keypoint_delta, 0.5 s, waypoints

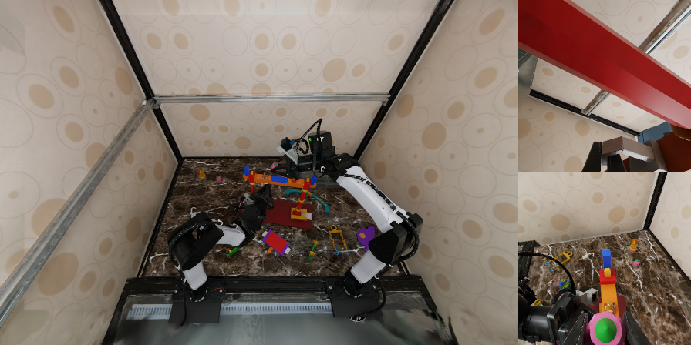R 63 531 474, -90 40 19, 21 2 98, 27. L 38 666 484, 32 -11 94, -52 -85 8, 4. Camera 897, 0 76 65, 100 0 0

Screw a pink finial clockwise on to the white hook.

R467528528504501502494500474 L500500500502504500498496500
